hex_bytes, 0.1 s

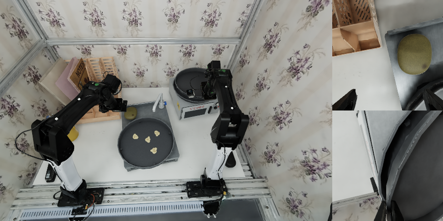R 230 626 602, -2 93 38, -12 -38 92, 5. L -259 660 525, -1 94 33, 100 0 0, 87. Camera 844, 2 78 62, 100 -2 0

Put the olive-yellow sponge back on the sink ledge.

7FB7FA811800800800FFF800800800800800800005
